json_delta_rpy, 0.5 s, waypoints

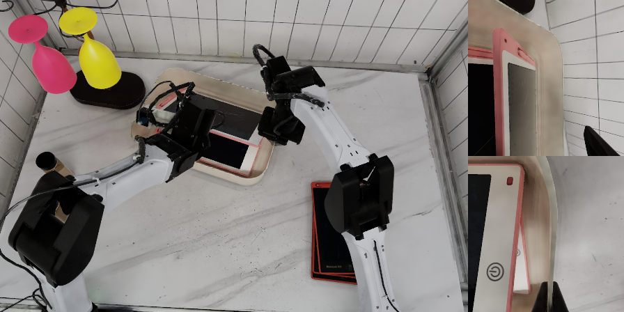R 443 -96 70, 0 8 -100, -29 -96 -7, 3. L 488 121 131, 84 14 -53, 54 -17 82, 71. Camera 14 -3 877, 43 1 -90, 5 -100 1

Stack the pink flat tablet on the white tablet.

{"right": {"position": {"x": 1.6, "y": -0.6, "z": 0.0}, "rotation": {"roll": -0.3, "pitch": -0.5, "yaw": 0.1}, "grip": 0.00}, "left": {"position": {"x": 0.1, "y": -0.3, "z": -3.4}, "rotation": {"roll": 0.1, "pitch": 0.4, "yaw": -0.1}}}
